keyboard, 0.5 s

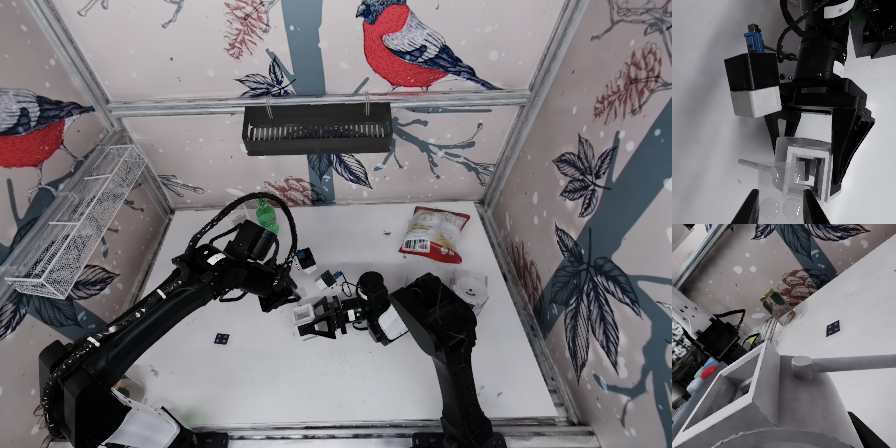R -94 790 358, -97 4 -22, -14 66 74, 78. L -117 682 380, 50 84 21, 37 0 -93, 27. Camera 895, -2 76 65, 100 3 0

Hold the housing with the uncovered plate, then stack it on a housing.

R> w1 x12 L> d5 f9 s11 e4 x4
